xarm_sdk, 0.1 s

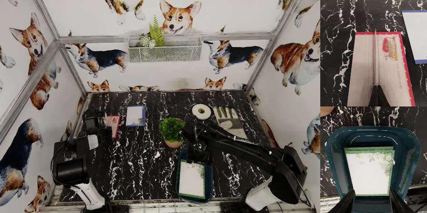R 184 -105 120, 0 0 -100, -18 -98 0, 54. L 417 363 47, 69 -4 -72, -3 -100 4, 2. Camera -121 66 894, 64 -1 -77, -2 -100 -1
right.set_servo_cartesian([183.8, -105.5, 120.3, 179.9, 0.0, -10.2])
right.set_gripper_position(493)
left.set_servo_cartesian([417.4, 363.4, 47.1, 177.2, -43.9, 0.5])
left.set_gripper_position(21)

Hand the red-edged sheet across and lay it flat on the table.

right.set_servo_cartesian([183.9, -105.8, 120.2, 179.9, 0.1, -10.3])
right.set_gripper_position(492)
left.set_servo_cartesian([449.5, 384.4, 62.3, 179.7, -48.6, 1.1])
left.set_gripper_position(0)
